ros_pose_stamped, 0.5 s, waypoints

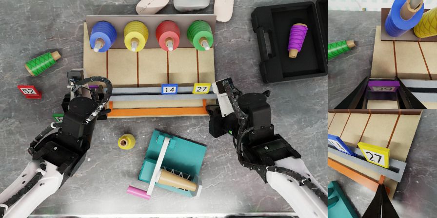R 346 -161 33, 45 40 -80, 37 -90 -24, 0. L 396 177 49, 76 5 -65, 6 -100 -1, 52. Camera 278 -4 719, 10 -3 -99, 0 -100 3
right_pose: {position: {x: 0.3464, y: -0.1610, z: 0.0326}, orientation: {x: -0.937, y: -0.147, z: -0.267, w: 0.172}}
right_gripper: {position: 0.0000}
left_pose: {position: {x: 0.3957, y: 0.1775, z: 0.0493}, orientation: {x: -0.909, y: -0.023, z: -0.416, w: 0.016}}
left_gripper: {position: 0.0519}

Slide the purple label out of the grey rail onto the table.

right_pose: {position: {x: 0.3427, y: -0.1626, z: 0.0276}, orientation: {x: -0.942, y: -0.141, z: -0.255, w: 0.165}}
left_pose: {position: {x: 0.3948, y: 0.2099, z: 0.0524}, orientation: {x: -0.906, y: -0.015, z: -0.422, w: 0.005}}
left_gripper: {position: 0.0512}
